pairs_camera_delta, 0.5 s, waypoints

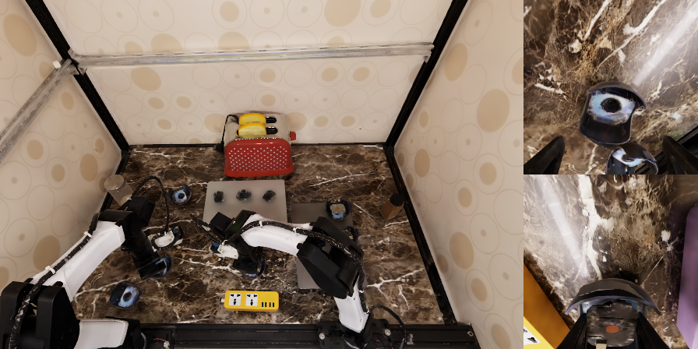R -35 282 872, 5 62 78, 27 -76 59, 42. L -331 264 848, 3 62 78, 53 65 -54, 92. Camera 903, -3 -61 -79

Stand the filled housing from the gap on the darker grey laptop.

R: position x=-1 y=-1 z=+1 rotation rx=+0.1 ry=-0.4 rz=+0.3 grip=+48 | L: grip=+1
